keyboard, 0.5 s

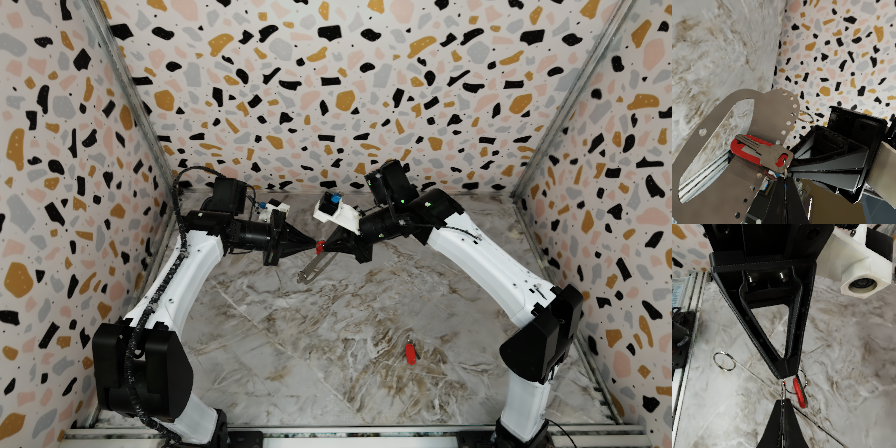R 0 599 439, -78 62 5, 11 6 99, 2. L -39 595 444, 94 33 11, 30 -93 21, 2. Camera 875, 2 77 64, 100 -2 0

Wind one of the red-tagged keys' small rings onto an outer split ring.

R> q1 x2 L> d4 r1 x2
